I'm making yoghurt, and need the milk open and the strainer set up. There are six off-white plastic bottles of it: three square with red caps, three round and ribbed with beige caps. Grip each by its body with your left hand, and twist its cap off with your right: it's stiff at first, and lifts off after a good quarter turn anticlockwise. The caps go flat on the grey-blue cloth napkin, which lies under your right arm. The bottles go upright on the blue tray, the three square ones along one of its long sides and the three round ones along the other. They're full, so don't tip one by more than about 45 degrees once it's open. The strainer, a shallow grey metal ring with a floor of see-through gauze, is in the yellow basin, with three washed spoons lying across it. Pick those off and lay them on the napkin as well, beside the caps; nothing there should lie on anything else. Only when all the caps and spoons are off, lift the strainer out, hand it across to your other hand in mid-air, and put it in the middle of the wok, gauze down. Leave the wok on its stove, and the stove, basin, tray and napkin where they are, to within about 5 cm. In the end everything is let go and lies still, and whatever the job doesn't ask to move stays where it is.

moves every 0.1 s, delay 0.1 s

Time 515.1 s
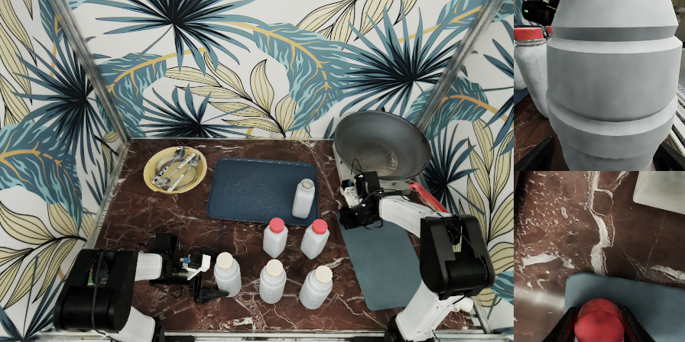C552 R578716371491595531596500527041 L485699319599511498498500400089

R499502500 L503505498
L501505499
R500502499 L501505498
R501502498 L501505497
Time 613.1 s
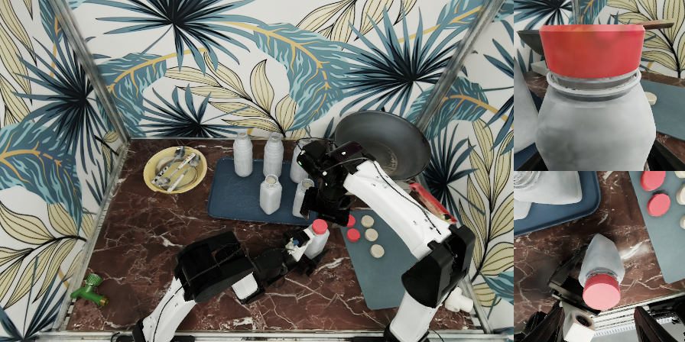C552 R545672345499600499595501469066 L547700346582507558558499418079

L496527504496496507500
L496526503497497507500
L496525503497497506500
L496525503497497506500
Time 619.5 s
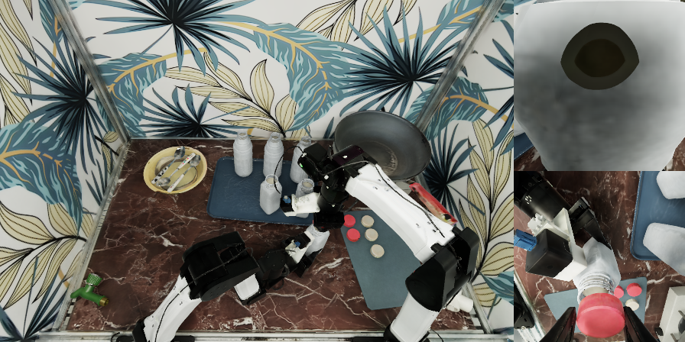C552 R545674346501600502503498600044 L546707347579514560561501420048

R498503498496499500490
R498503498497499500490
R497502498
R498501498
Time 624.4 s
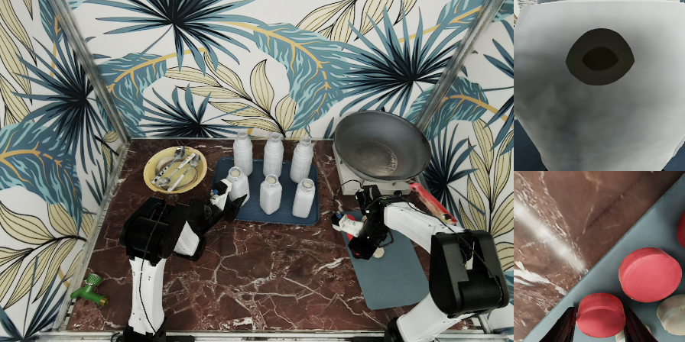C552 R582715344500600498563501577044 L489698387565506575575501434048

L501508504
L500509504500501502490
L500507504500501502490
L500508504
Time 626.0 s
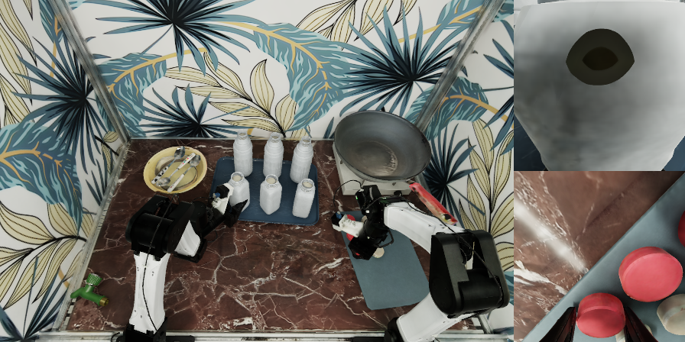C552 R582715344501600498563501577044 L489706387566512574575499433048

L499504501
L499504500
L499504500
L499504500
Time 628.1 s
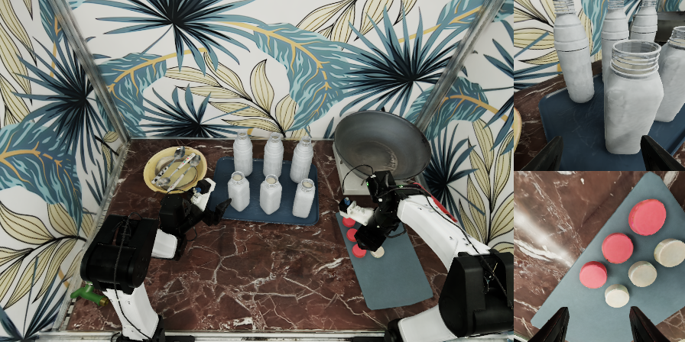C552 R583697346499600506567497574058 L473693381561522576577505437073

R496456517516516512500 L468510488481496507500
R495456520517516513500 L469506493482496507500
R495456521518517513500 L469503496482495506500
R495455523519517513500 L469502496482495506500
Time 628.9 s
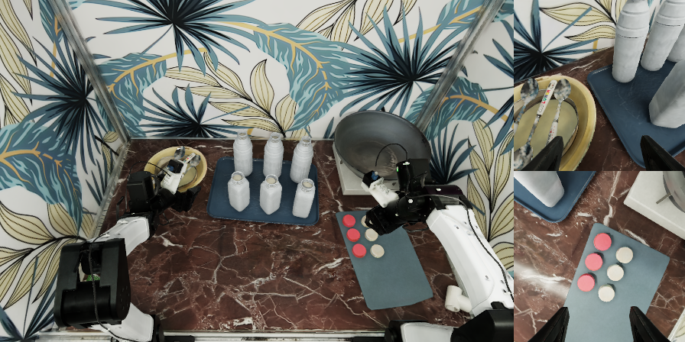C552 R584675352488593536587492549058 L449686387545544578586503449073

R497448529523517513500 L468504498480493505500
R497459525518513511500 L480510494482495503500
R497459525518512510500 L483518496482496503500
R498461524517511510500 L487525497481497502500
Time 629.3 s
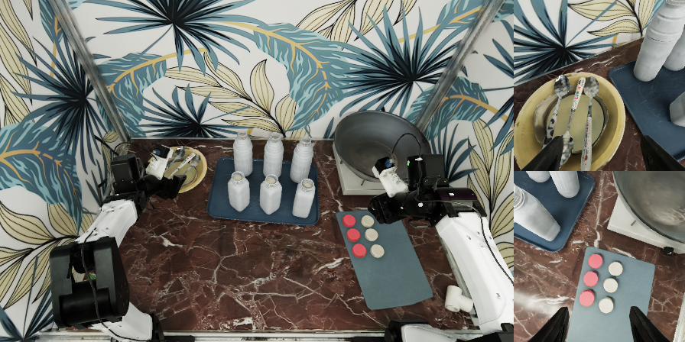C552 R584666356487585550594494535058 L439680391536552578589505455073

R498460523518511509500 L486523501482497502500
R498463521516508507500 L489518498486498502500
R498464520516508506500 L496518496488499501500
R499467519515507506500 L501520496488500501500
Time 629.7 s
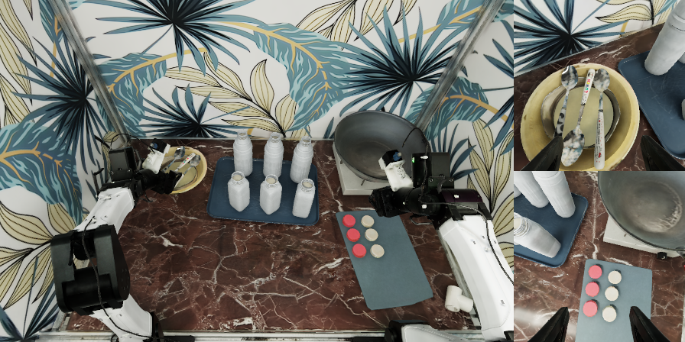C552 R584660359487580558596497526058 L434682395533559574590503457073

R500467519515507505500 L503520498488501501500
R500467518514507505500 L504519499489501501500
R500468517514506504500 L506518497490501501500
R499468517514506504500 L506517497490501501500
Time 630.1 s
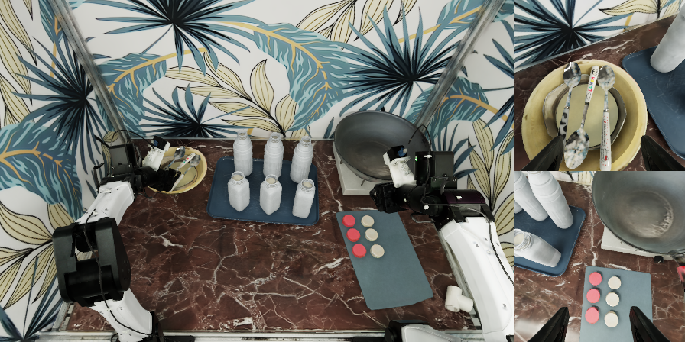C552 R584657360488577562598499521058 L433684397532563571591502458073

R499468516514505504500 L506517498490501501500
R498469516513505504500 L507516497490502501500
R497471515512503503500 L507516493491502500500
R497474514511502503500 L507515490492501500500
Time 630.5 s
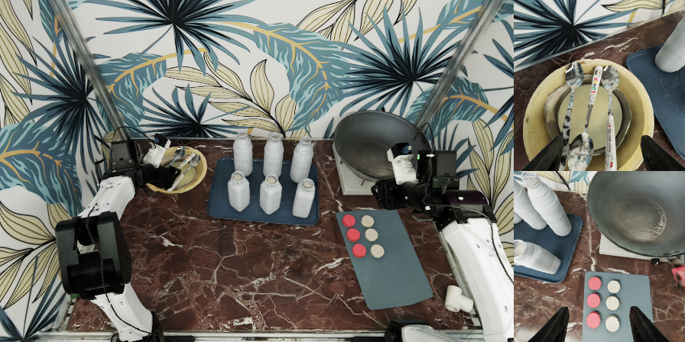C552 R585655361489575565599500517058 L432685400531565570591502458073

R497476513511502502500 L507514489492501500500
R497477512510501502500 L507514490492501500500
R497477512510501502500 L508514489492501499500
R498480510509501502500 L507512491494501499500
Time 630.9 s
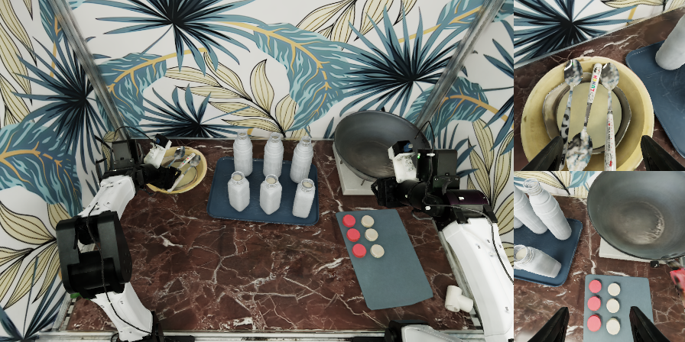C552 R585653362489573568599500516058 L433686399531567568590502457073

R498485508507501501500 L504508494496501499500
R499493504504500501500 L501506496
R500497502 L500505497
L500503498
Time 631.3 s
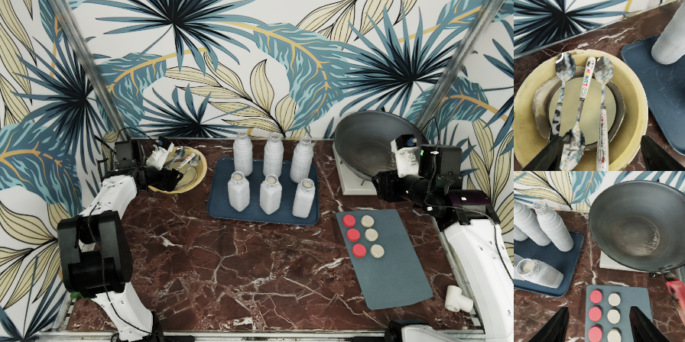C552 R584649365488568573599501515058 L434688398532569565590499457073

hold
hold
hold
hold
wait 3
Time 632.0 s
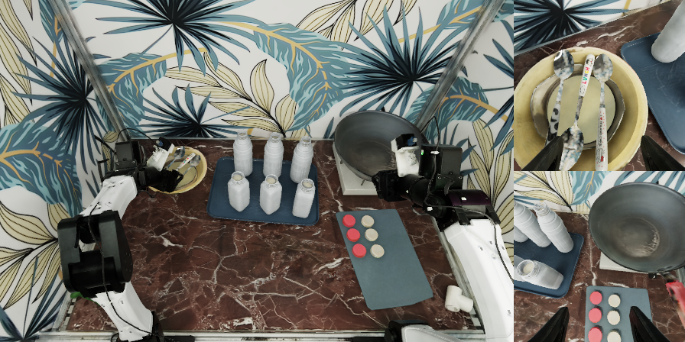C552 R584648365488567573599500515058 L434688397532570564590499456073

hold
hold
hold
L503505506500500500460
L505511510500501500460
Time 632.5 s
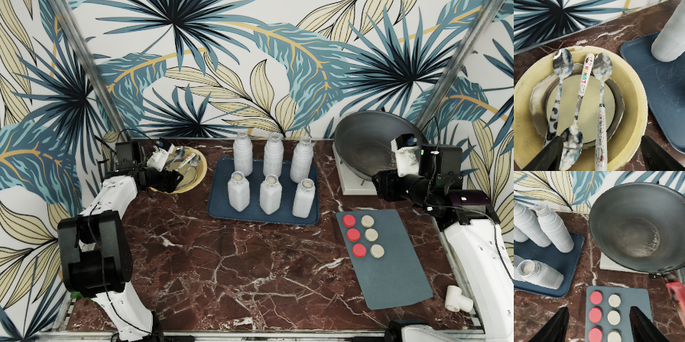C552 R584648365488567573599501515058 L434689397532570564590499456064

L507519517500501500472
L508523522501501500492
L507519524
L505511525504499501500
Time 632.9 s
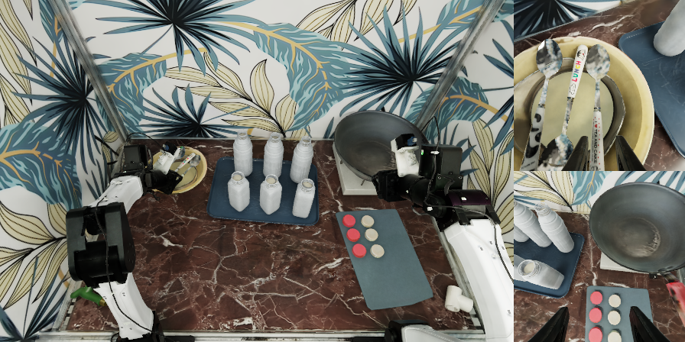C552 R584648365488567573599501515058 L437697399534572561589496454027

L502503525505498501500
L500496522506498501500
L499496520505497501500
L498497517504497501500
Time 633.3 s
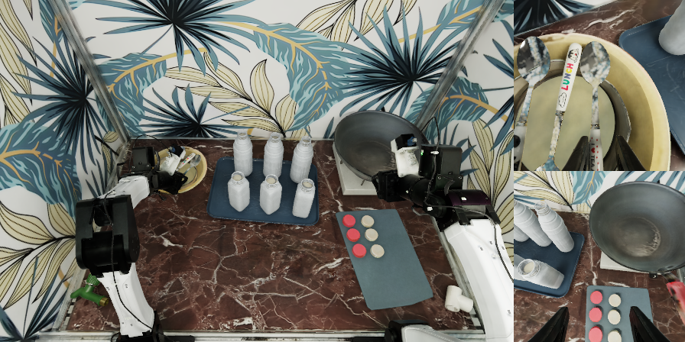C552 R584649365488567573599501516058 L439702403535571561588497453027

L499499517503497501500
L500500516503497501500
L499499516503497501500
L499498516503497501500
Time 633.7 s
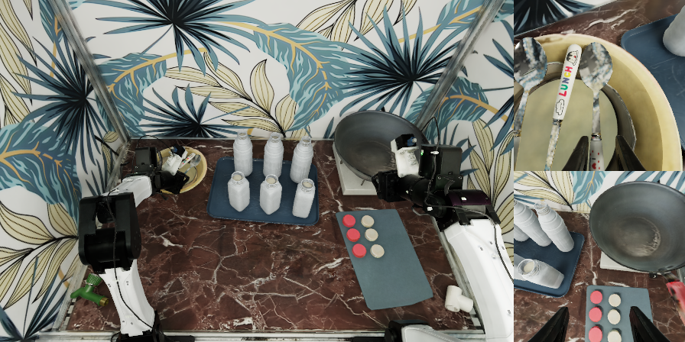C552 R584649365488568573599501516058 L440705405535571561588498453027

L499498516503497501500
L498497514502497500500
L498496512502497500500
L497495510502497500500
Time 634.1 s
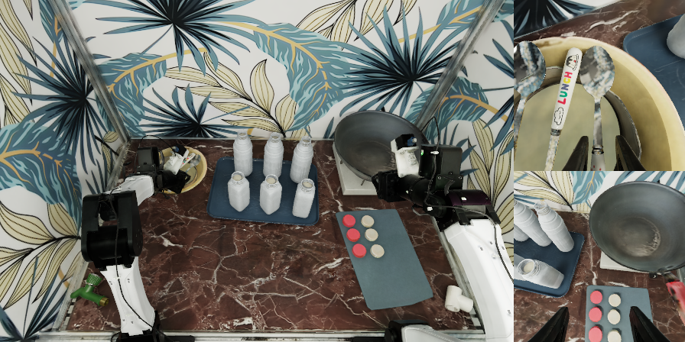C552 R584649365488568573599501516058 L440706407535570562588498453027

L497495509502497500500
L497495509502497501500
L497495508502497501500
L498495507
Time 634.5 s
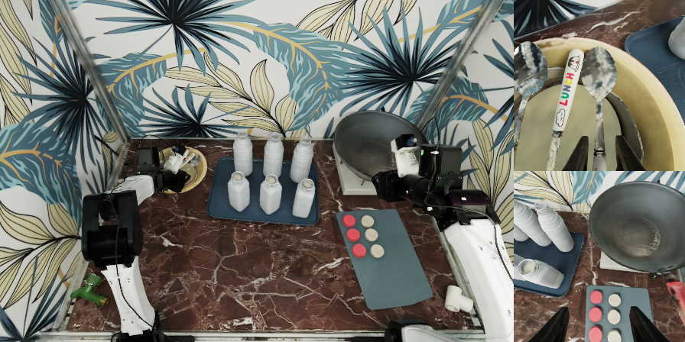C552 R584649365488568573599501516058 L440706408534570563589499454027

L498495506
L499497504
L499499502
hold
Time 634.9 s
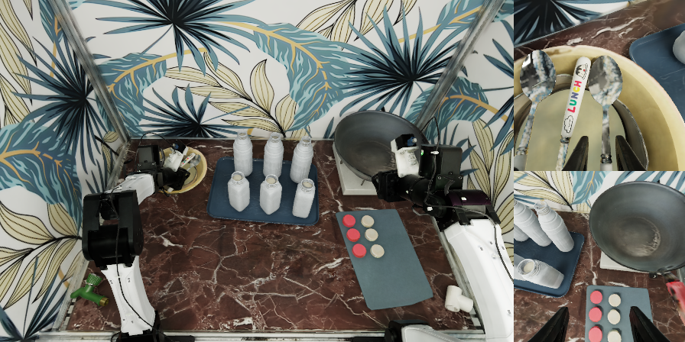C552 R584649365488568573599501516058 L440704409532569565589500455027

hold
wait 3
L503501498499501500473
L504500497499501500473
L504499497499501500490
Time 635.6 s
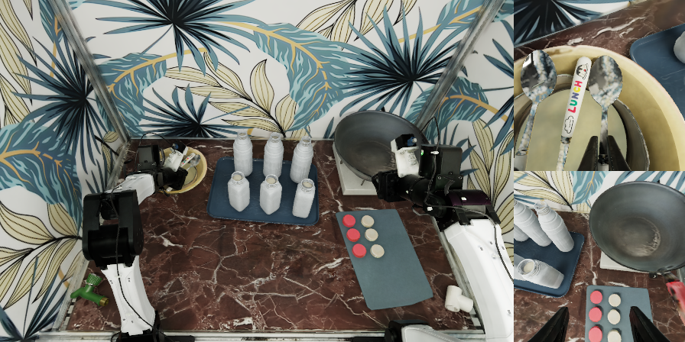C552 R584649365488568573599501516058 L440704410532569565589500455009

L503499497499500499491
L501490497500500499491
L501480497501500499491
L502467495502501500491
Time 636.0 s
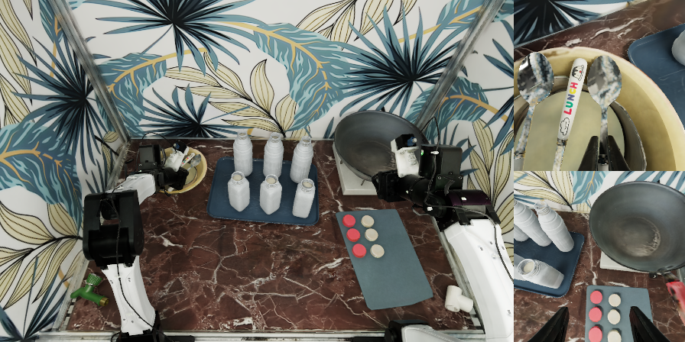C552 R584649365488568573599501516058 L440704410532569564589500455009

L503453493504501500491
L505447483505503500491
L508445474506505500491
L511457463504506500491
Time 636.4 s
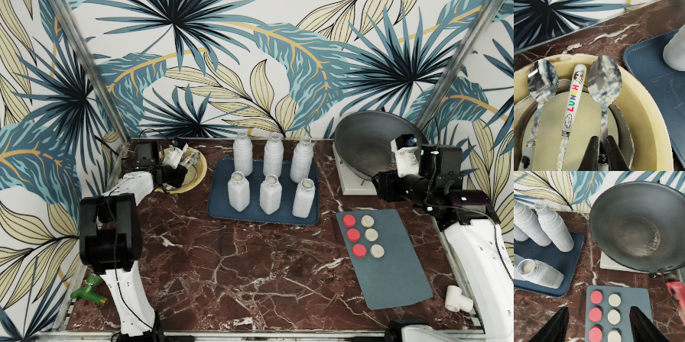C552 R584649365488568573599501516058 L441697408532569565589501455009

L514475452501508499491
L515490446498509499491
L515495445497510499491
L515493447499510499491
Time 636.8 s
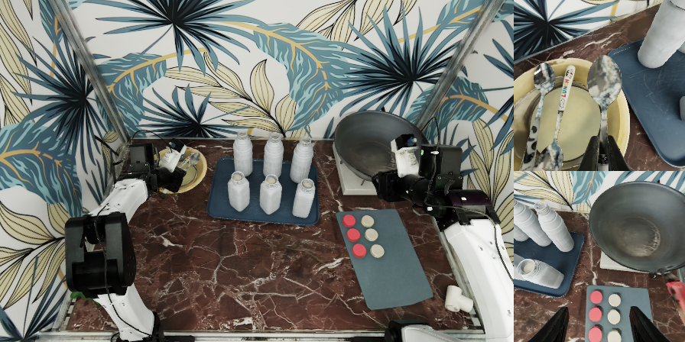C552 R584649365488568573599501516058 L443689396535567565587502452009

L516491448500511499491
L516492448500511499491
L516494448500511499491
L518496447500511499491
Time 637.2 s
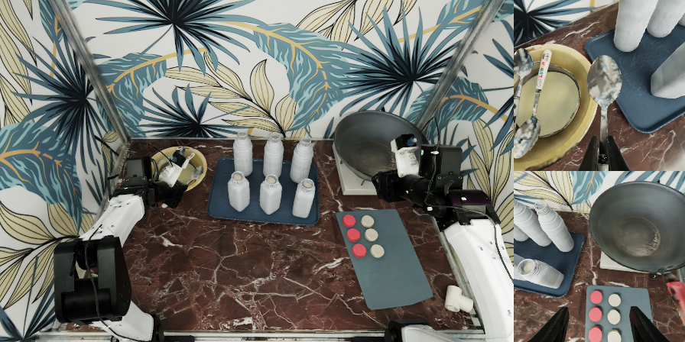C552 R584649365488568573599501516058 L447688382539568562584501445009

L519498447500511499491
L522498449500511499491
L525499450500511499491
L530500452499511498491
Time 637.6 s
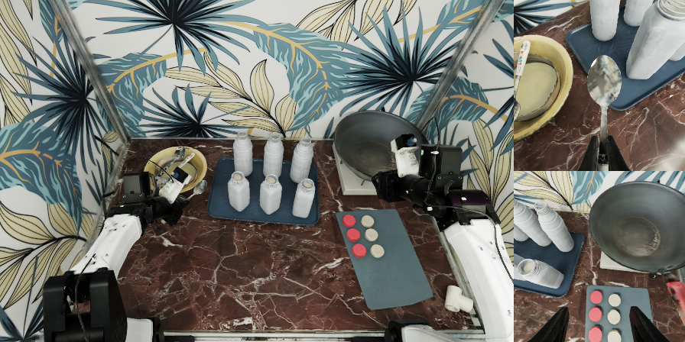C552 R584649365488568573599501516058 L451687369543568559580502440009

L532501453499511498491
L535502456499510498491
L537504459499509498491
L535505462498507498491
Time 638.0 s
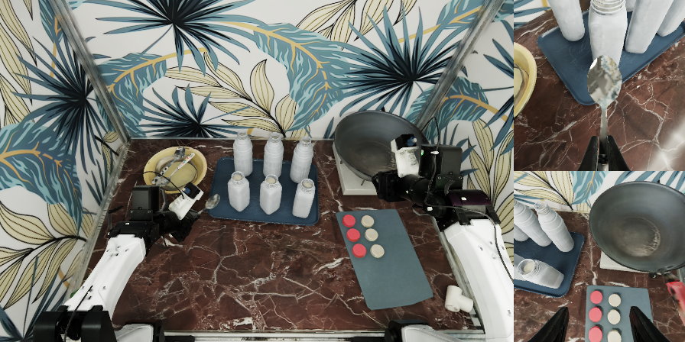C552 R584649365488568573599501516058 L462687357550567555572503431009

L533506466498505499491
L532505470498503499491
L532505473498503500491
L532504477499502500491
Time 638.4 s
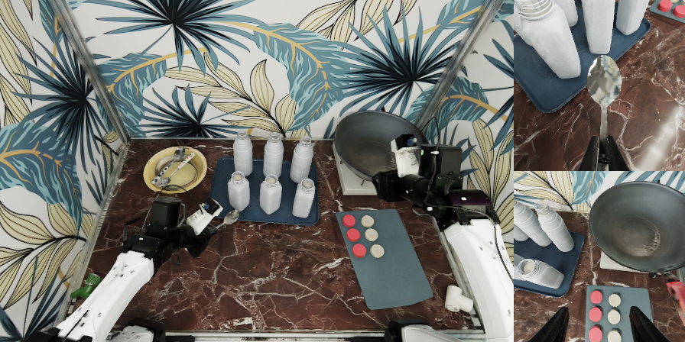C552 R584649365488568573599501516058 L475688346556568548565501424009

L532504480500501499491
L532504482501500499491
L533503485502499499491
L534501488502499498491
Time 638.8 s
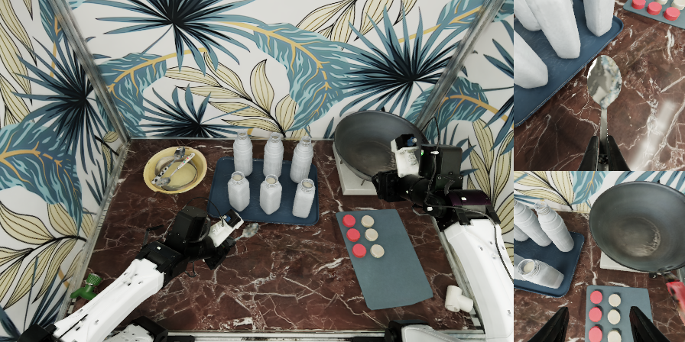C552 R584649365488568573599501516058 L488689338559569542559500419009

L533502491502499498491
L534504493501499499491
L536502494502499498491
L538497496503499498491
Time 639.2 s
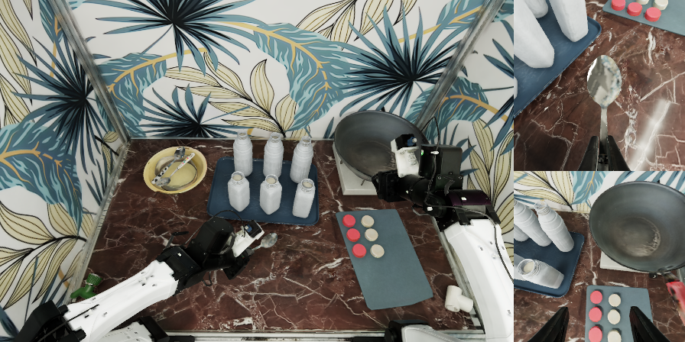C552 R584649365488568573599501516058 L500693332560570538554499416009

L541491499504499496491
L543487501505499495491
L543488501504500495491
L543490500504500495491
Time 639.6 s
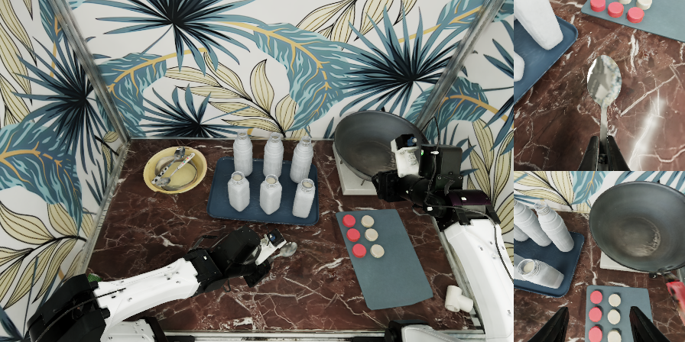C552 R584649365488568573599501516058 L514695328561571535550499414009

L543491500503500495491
L543491500503500495491
L544491500503501496491
L544491500503501496491
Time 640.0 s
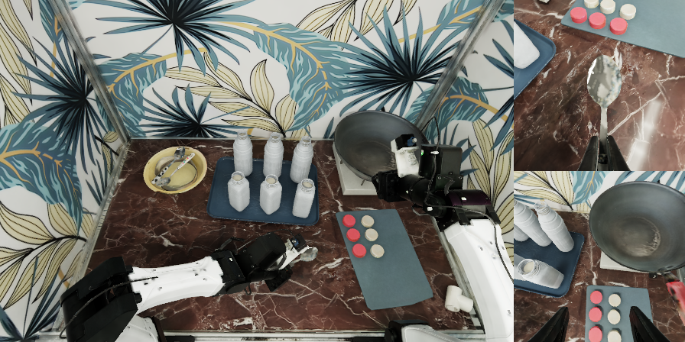C552 R584649365488568573599501516058 L528696326563571533547499412009

L544492499503501496491
L543493499502501496491
L543494498502501496491
L543494498502502496491
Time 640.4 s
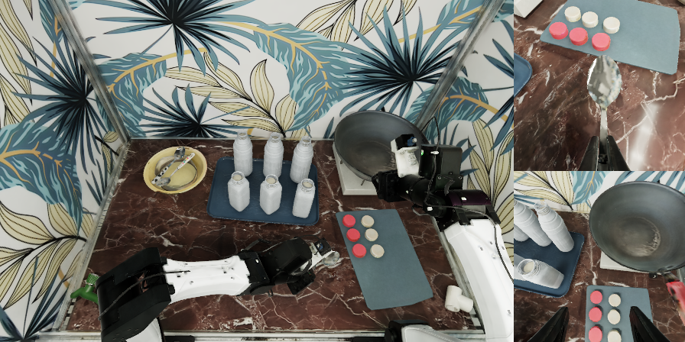C552 R584649365488568573599501516058 L542697324564570530543499410009

L543495498502502497491
L543495498502502497491
L543496497502502498491
L541499496501502499491
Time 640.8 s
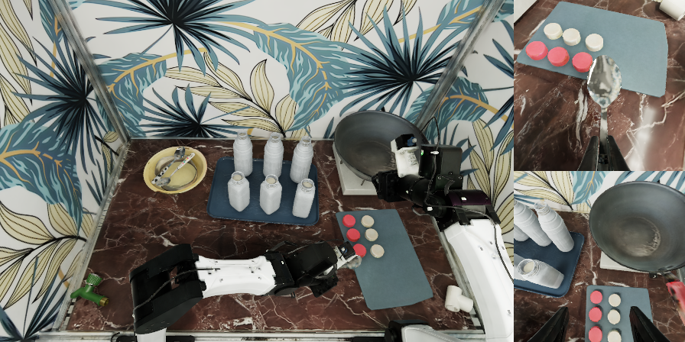C552 R584649365488568573599501516058 L557697323567569528540499408009

L540502495501503500491
L538506495500503501491
L536508495500503502491
L536509494500503503491
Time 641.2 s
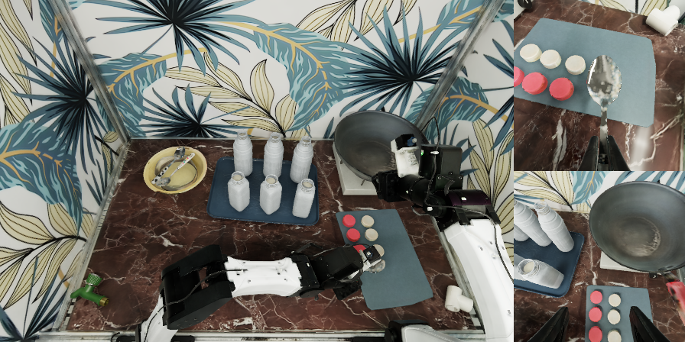C552 R584649365488568573599501516058 L572698321569567526536499407009

L536509493500503503491
L536510492500503503491
L535512492500504503491
L535515493500504504491
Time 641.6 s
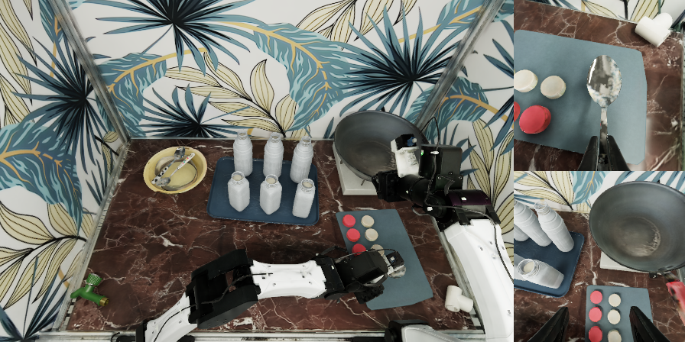C552 R584649365488568573599501516058 L586701319570567523532499405009

L534517494500504504491
L520513495500503504491
L516514495500503504491
L514513495500503504491
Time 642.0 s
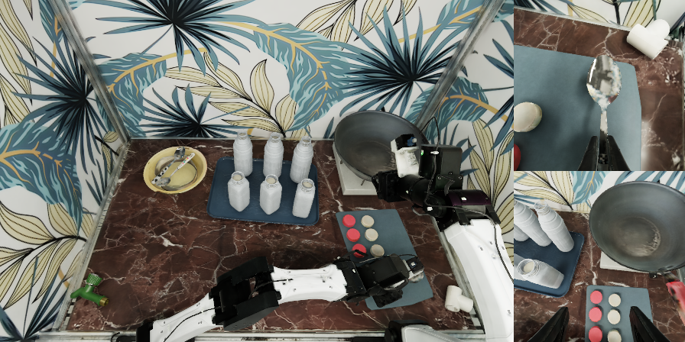C552 R584649365488568573599501516058 L598706317570568521529499404009

L520510497500503502491
L512511496500503503491
L505514496500502504491
L501515496500502504491
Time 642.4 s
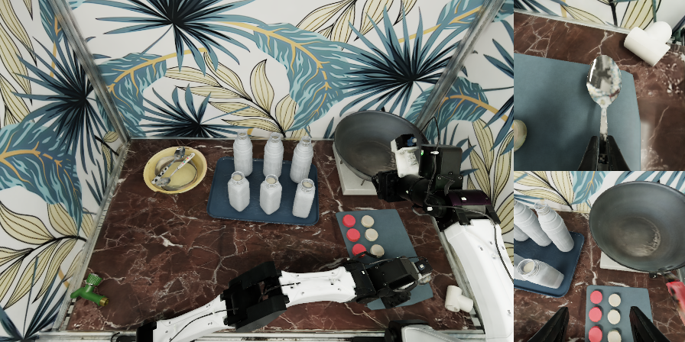C552 R584649365488568573599501516058 L604708317570568520528499404009

L502514497500502502491
L502513498
L502511499
L504508499
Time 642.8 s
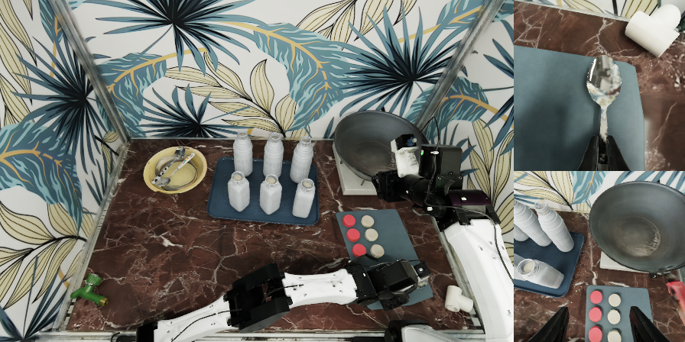C552 R584649365488568573599501516058 L604713317569570520528500404009

L505506499
L506504499
L505501499
L505498499
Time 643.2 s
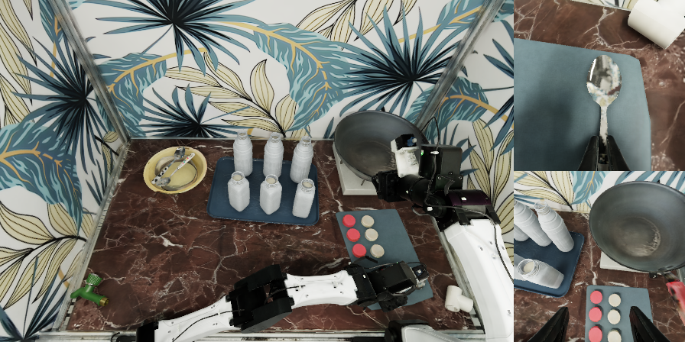C552 R584649365488568573599501516058 L604716317568571519528500404009

L504498499
L504498499
L503499499
L503498498
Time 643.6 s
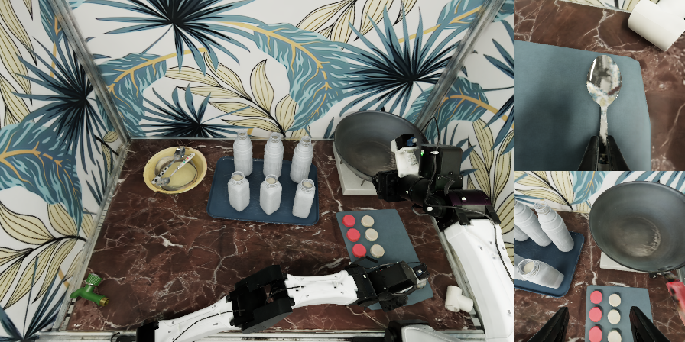C552 R584649365488568573599501516058 L605716317568571520528500404009

L502499499
L502499499
L502499499
hold
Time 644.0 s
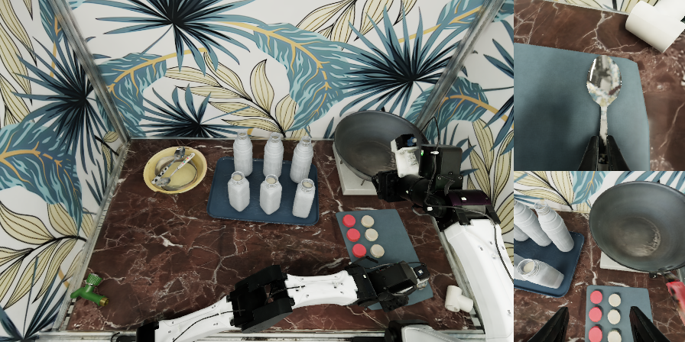C552 R584649365488568573599501516058 L605716316569570519527500404009

hold
hold
hold
hold
L500499500500500500518
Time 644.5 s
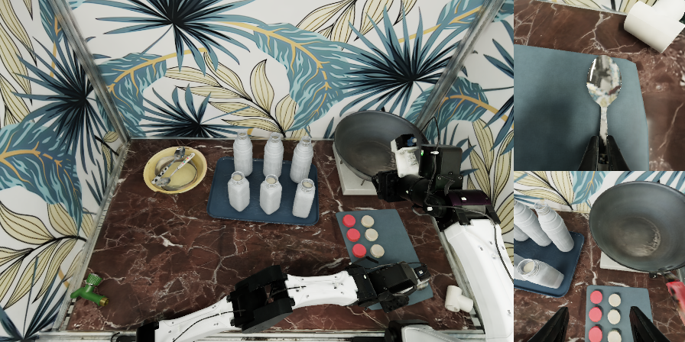C552 R584649365488568573599501516058 L605716316569570519526500404009

L500498500500500500518
L496486499500500499515
L491476498
L481466499500499498500
